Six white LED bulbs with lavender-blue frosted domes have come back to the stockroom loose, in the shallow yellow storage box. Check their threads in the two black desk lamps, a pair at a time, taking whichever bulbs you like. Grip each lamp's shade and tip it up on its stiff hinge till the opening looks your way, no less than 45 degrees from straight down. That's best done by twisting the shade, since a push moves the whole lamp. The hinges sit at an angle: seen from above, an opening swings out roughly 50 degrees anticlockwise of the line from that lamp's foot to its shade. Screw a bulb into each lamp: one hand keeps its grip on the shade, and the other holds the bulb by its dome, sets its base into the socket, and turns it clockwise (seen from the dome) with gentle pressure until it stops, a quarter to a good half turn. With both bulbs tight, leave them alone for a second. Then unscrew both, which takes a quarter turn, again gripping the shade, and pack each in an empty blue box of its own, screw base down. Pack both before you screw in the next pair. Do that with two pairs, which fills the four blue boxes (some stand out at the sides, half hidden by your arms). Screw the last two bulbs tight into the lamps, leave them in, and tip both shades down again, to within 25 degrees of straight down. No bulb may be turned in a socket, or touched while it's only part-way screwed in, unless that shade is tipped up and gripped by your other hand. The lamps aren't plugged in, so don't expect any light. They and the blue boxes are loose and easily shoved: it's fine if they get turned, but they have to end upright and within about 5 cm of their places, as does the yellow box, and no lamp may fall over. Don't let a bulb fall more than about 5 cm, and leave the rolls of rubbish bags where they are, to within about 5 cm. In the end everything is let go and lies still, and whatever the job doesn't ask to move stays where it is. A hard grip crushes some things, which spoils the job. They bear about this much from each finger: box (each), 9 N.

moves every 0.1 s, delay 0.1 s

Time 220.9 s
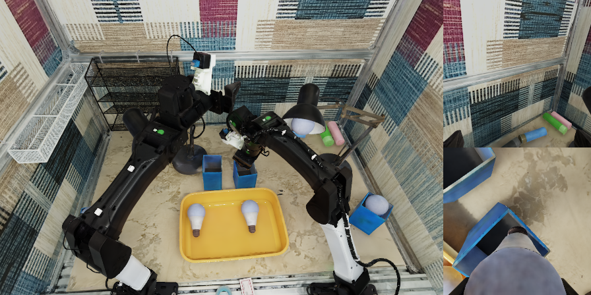C549 R526681393494595530556478580064 L506598396557497582582493443086

R502522494489497496490
R501521495491497496490
R500521496491497497490
R501522496491498497490
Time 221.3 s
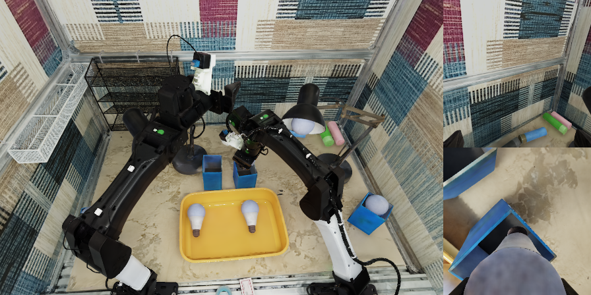C549 R526684393496597525555481581064 L506598396557497582582493443086

R501521496492498497490
R501518495493498497490
R501515494494497497490
R500513495495497497490
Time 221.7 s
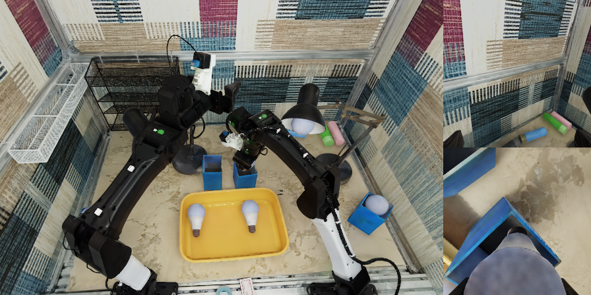C549 R526686394496597523556483581064 L506598396557497582582493443086

R500513496495497497490
R500514496495498497490
R500513495496498498490
R501509496497499498490
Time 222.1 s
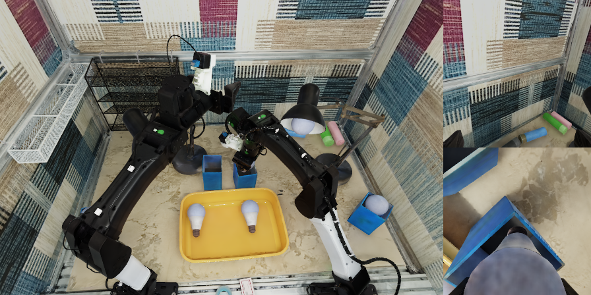C549 R526688393497598520554485583064 L506598396557497582582493443086

R501504497
hold
hold
R500499500500500500514
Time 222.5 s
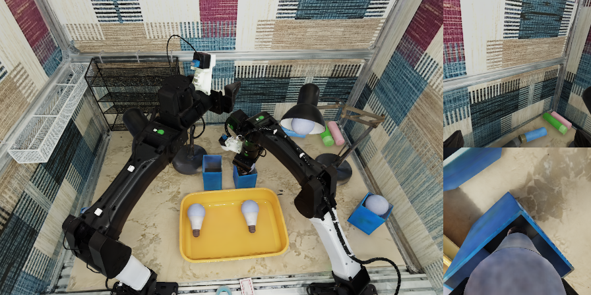C549 R526690393498598518554485583064 L506598396557497582582493443086

R500498500500500500507
hold
hold
R500496498503500501500
